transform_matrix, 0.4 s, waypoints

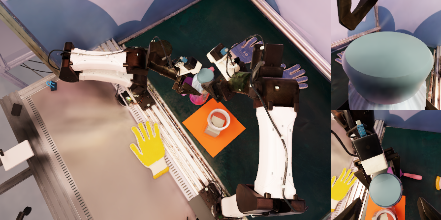R 185 82 305, -14 68 -72, 98 20 0, 86. L 174 110 217, 53 -83 -18, -84 -54 0, 71. Camera -103 -73 898, 16 24 -96, 83 -56 0
right matrix: -0.141 0.980 -0.139 0.185 0.708 0.198 0.678 0.082 0.692 -0.003 -0.722 0.305; gripper: 0.086
left matrix: 0.095 -0.841 0.533 0.174 -0.153 -0.541 -0.827 0.110 0.984 -0.003 -0.180 0.217; gripper: 0.071

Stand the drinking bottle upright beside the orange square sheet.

right matrix: -0.133 0.981 -0.141 0.178 0.708 0.194 0.680 0.103 0.694 -0.010 -0.720 0.284; gripper: 0.085
left matrix: 0.096 -0.841 0.533 0.173 -0.154 -0.542 -0.826 0.110 0.983 -0.002 -0.182 0.216; gripper: 0.058
